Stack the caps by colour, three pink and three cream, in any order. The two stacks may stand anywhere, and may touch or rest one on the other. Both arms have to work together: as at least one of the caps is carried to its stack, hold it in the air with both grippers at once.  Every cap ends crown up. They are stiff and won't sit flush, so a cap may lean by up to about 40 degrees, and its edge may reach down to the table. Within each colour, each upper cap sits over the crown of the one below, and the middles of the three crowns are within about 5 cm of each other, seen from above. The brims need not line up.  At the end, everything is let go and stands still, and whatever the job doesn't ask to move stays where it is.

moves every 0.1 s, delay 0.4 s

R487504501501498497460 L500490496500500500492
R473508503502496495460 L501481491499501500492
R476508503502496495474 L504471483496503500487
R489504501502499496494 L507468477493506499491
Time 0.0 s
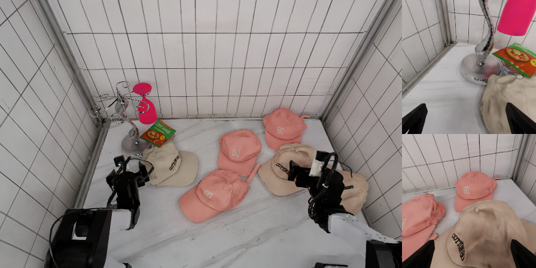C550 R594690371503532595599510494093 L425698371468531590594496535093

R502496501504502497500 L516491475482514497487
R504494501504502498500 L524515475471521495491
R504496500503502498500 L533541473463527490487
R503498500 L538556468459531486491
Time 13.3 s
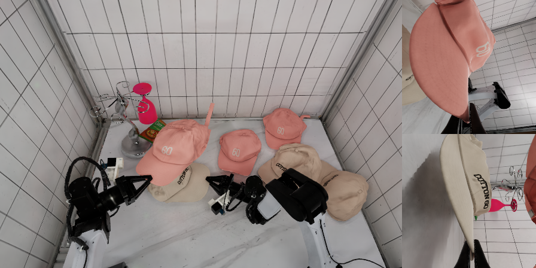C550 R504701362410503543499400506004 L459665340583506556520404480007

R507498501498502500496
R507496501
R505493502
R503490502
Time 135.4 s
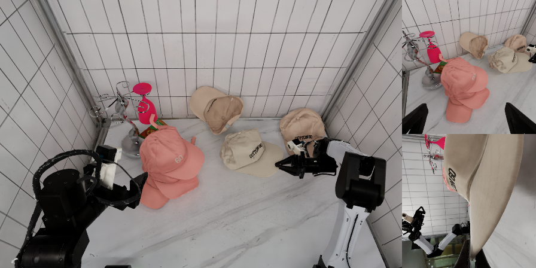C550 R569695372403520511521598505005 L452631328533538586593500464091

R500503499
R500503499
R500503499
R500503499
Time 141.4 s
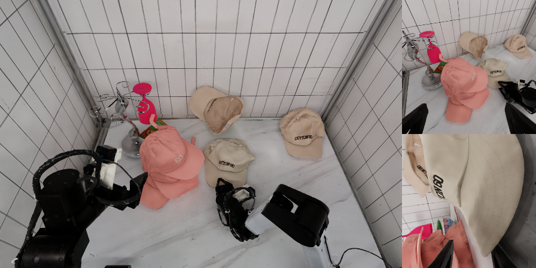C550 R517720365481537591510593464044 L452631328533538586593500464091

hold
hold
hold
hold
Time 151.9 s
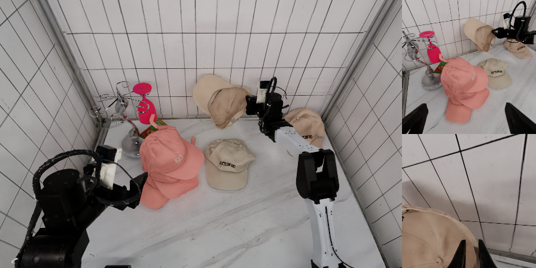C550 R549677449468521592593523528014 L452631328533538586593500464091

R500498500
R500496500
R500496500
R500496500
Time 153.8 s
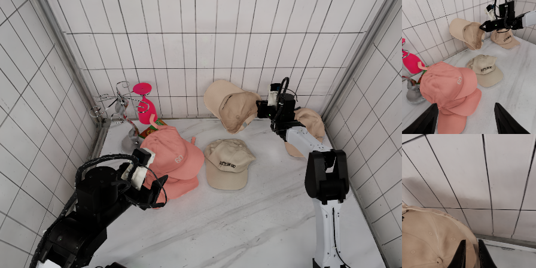C550 R566678444468532589594522526014 L472642335547539579580519443061

R530506434483486491490 L572513532555526535500
R525509429483486492490 L572510527558525532500
R518512426483486492490 L571510524557523528500
R513512425484485493490 L570512524556520525500
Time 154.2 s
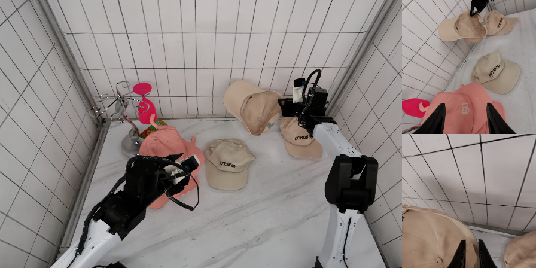C550 R585670432466542584594517529014 L493656350556535575543565438045

R507513431486486494490 L563506524548516518500
R504514435487487495490 L558500524541513513500
R499513445489488497490 L547483524532508505500
R497510452491490498490 L539474523524505500500
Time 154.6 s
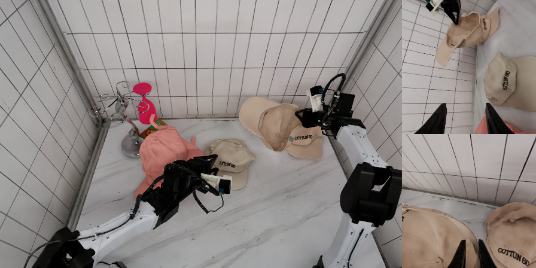C550 R597672415464556574593514534014 L516670358567523571500595469045

R493506465494492499490 L523477513515503498500
R490503475496493501490 L512485506509502498500
R489500483497494502490 L505492501504501499500
R489499485498495502490 L505496500
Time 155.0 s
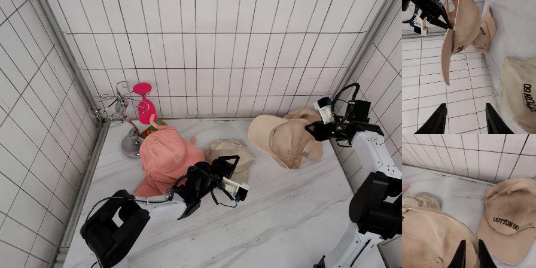C550 R602676400463566566591512539014 L531675366572513568484599498045

R489499486498496502490 L505498500
R490498487498496503490 L505498500
R491497489498496502490 L504499501
R494498493499497502490 L502500501
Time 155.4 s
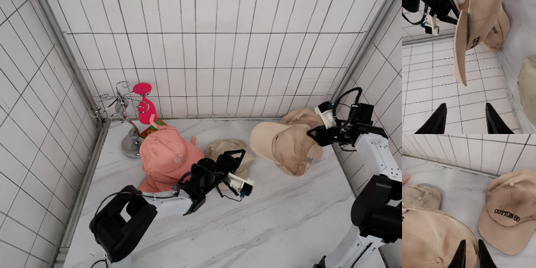C550 R603677397463567564590511541014 L533672368573508568485599505045

R496499496
R498500498
R499500500
R501501500
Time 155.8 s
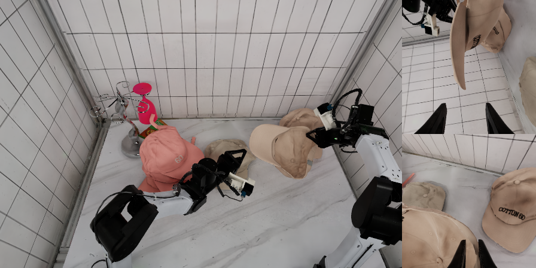C550 R601677394460568561589513544014 L534672368573507568485599505045

hold
hold
L497497498499500498500
L495494496497500495500
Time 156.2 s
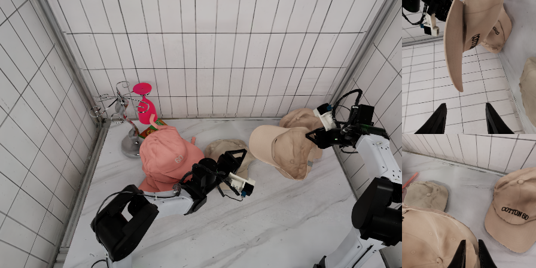C550 R600676394459568561588514545014 L534672368573507568486599506045

L504495505497500495500
L512496511497500496500
L514497513498500497500
L514501513
L512506510497500500500
L512506510497500501500
L510507508496500501500
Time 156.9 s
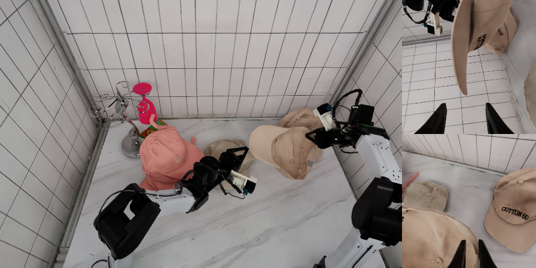C550 R600676394459568561588514545014 L537669371574503567490599506045

L507508505496500501500
L506508504496500501500
L506509504496500501500
L507509505496500501500
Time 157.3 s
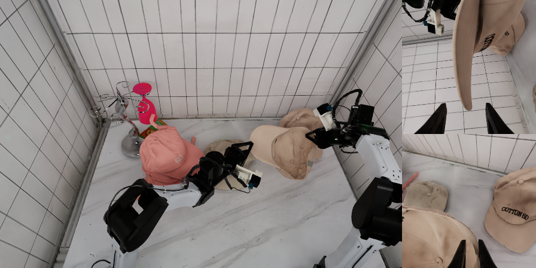C550 R600676394459568561588514545014 L541669375574502567491599507045

L506508505496500501500
L505508503496499501500
L504507502496499501500
L503508501496499501478
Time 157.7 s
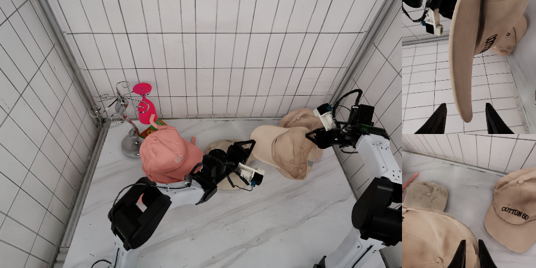C550 R600676394459568561588514545014 L543669376574503567491599507045

L501508501496499501478
L499508502496499501488
L499508501496499501500
L499508501496499501500
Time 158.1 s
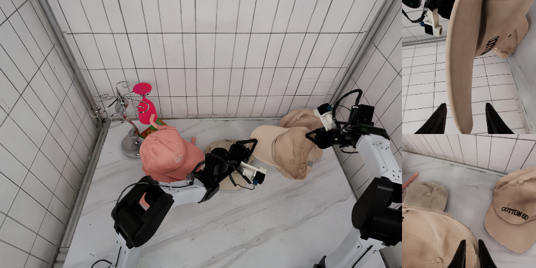C550 R600676394459568561588514545014 L545669377574503567491599507034

L499506502497499501500
L499505501498499501486
L499503501499499500486
L499500501500499500493
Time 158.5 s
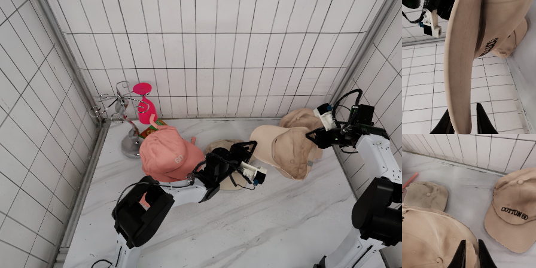C550 R600676394459567561588514545014 L545670377574504567490599505023

hold
hold
hold
L499500501500500500492
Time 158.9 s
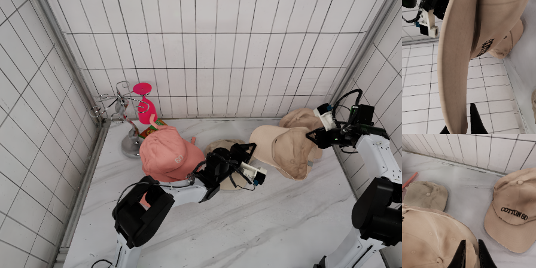C550 R600676394459567561588513545014 L545671377574506567490599503009

L499500501500500500492
L499497500502500499494
L499496500502500499494
L499497500502500499494
L499497500
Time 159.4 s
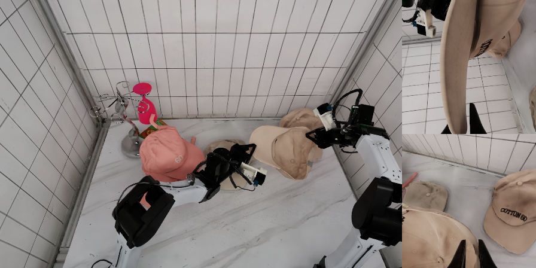C550 R600676394459567562588513545014 L545672377574507567489599502007

L500497500
L500497499
L500497500
L500497500
R499502499 L499497500
R499502499 L500497499
R499502499 L500496499
R499502499 L500497499
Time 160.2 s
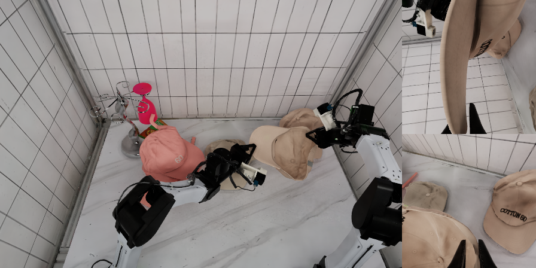C550 R600676394459567562588512545014 L545672377574507567489599502007

R499502499 L499497500
R499501499 L499496500
L500496499
L500496499
R500501499499501500514 L500496500
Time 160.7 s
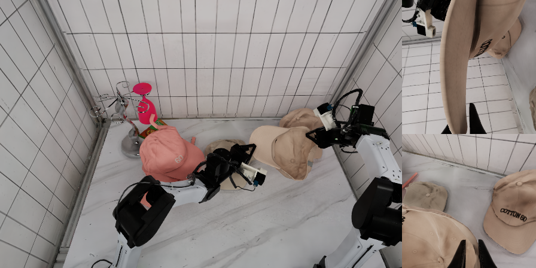C550 R600676394459567562588513545014 L545672377574506567489599503007

R500501499499501500512 L500496500
R501501499499500500510 L500496500
R502499502502499497500
R502498503503498497500
R502498503503498497500
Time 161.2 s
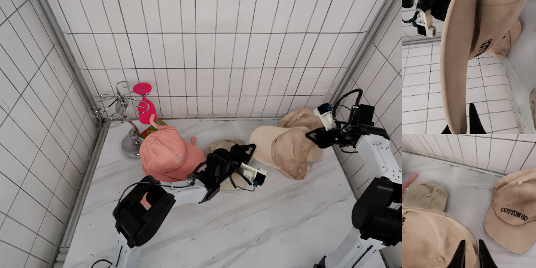C550 R600676394458568561589516543025 L545671377574505567489599504007

R503498503503498497512
R502498503503498497512
R501498503503499498507
R501498503
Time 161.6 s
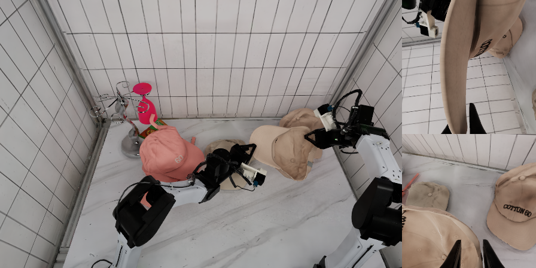C550 R600677393458568560589517542025 L545671377574505567489599505007

R501499503
hold
R504495496
R507490490
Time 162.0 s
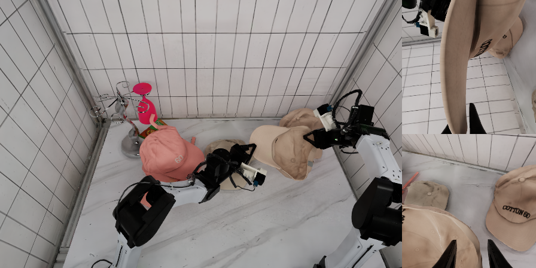C550 R600676394458568561589515544037 L545671377574505567490599504007

R510484483
R513476477
R514467473 L495494492500501500494
R512462471 L490491484501502500494
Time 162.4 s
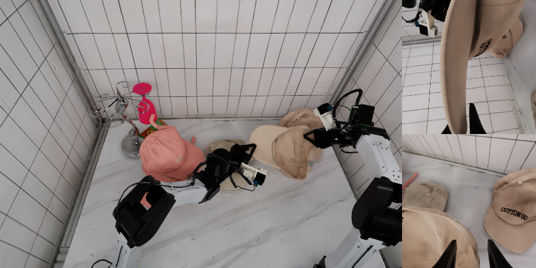C550 R601676394459567561589513544037 L545672377574506567490599503007

R504468478 L482489469499505499494
R504476486 L476492459497506498494
R509483495503502497500 L476499454484506489494
R520486505505504492500 L480502450472507479494
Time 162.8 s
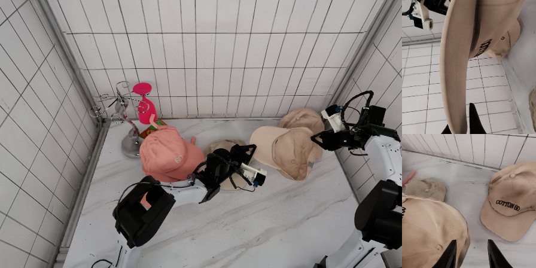C550 R605672388458568560589516544037 L545671375575506566490599503007

R530487512508507488500 L491502459461507470494
R539486518511509485500 L500497467456506463494
R548494513508519484500 L505492477454504459494
R552502504502527485500 L507486480453502456494
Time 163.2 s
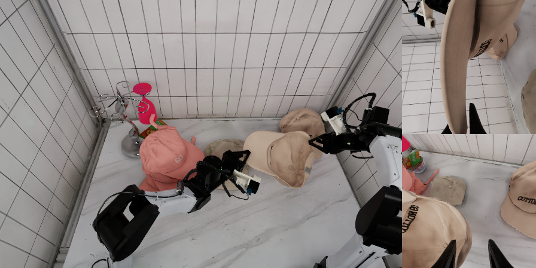C550 R596669380445566550581531549038 L536670365575508566497600491007

R542525496494541494500 L507479485453499454494
R519540493489548504500 L509488486451499456494
R509546501492556511506 L509502487448500460494
R510543511497563513506 L508510488447500462494
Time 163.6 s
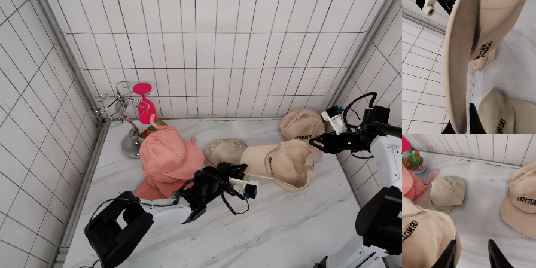C550 R605670381457569558589521541038 L536674357578512562528582449007

R515533518506567516506 L507513489447500463494
R518523520514570518500 L507516489447500464494
R519509521523570521500 L507519490446501465494
R518500521530569523500 L507522490446501466494
